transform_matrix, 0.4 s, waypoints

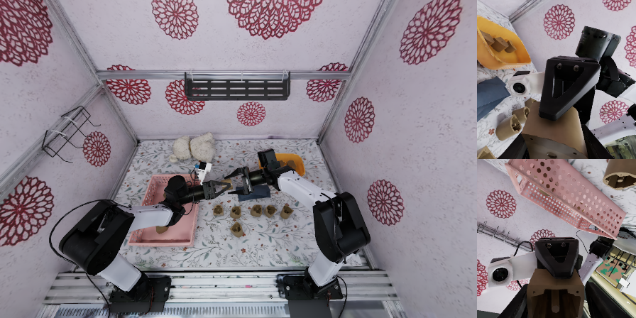R 321 -10 193, -9 95 -31, -84 -23 -48, 53. L 314 2 193, 26 -96 -2, -47 -15 87, 44. Camera -52 -41 799, 64 -1 -77, -1 -100 0
right matrix: 0.531 -0.843 -0.086 0.321 -0.217 -0.234 0.948 -0.010 -0.819 -0.484 -0.307 0.193; gripper: 0.053
left matrix: 0.844 -0.467 0.264 0.314 0.220 -0.147 -0.964 0.002 0.489 0.872 -0.021 0.193; gripper: 0.044

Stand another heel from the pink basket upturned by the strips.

right matrix: 0.532 -0.843 -0.074 0.324 -0.222 -0.223 0.949 -0.009 -0.817 -0.489 -0.306 0.196; gripper: 0.030
left matrix: 0.841 -0.471 0.268 0.313 0.225 -0.146 -0.963 0.003 0.493 0.870 -0.017 0.195; gripper: 0.030
